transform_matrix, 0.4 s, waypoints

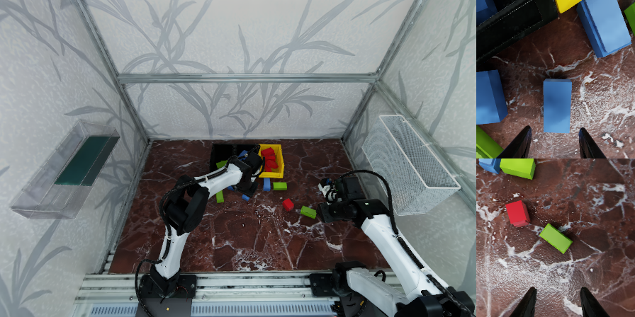R 229 -276 138, 41 9 -91, 21 -98 0, 41. L 364 14 61, 21 -13 -97, -53 -85 0, 46. Camera -122 55 884, 64 0 -77, -1 -100 0
right matrix: 0.886 0.214 0.412 0.229 0.195 -0.977 0.088 -0.276 0.421 0.002 -0.907 0.138; gripper: 0.041
left matrix: 0.819 -0.534 0.208 0.364 -0.518 -0.845 -0.131 0.014 0.246 -0.001 -0.969 0.061; gripper: 0.046

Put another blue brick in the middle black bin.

right matrix: 0.886 0.214 0.413 0.229 0.195 -0.977 0.088 -0.276 0.422 0.002 -0.907 0.138; gripper: 0.040
left matrix: 0.817 -0.534 0.217 0.376 -0.516 -0.845 -0.140 0.004 0.258 0.002 -0.966 0.034; gripper: 0.047
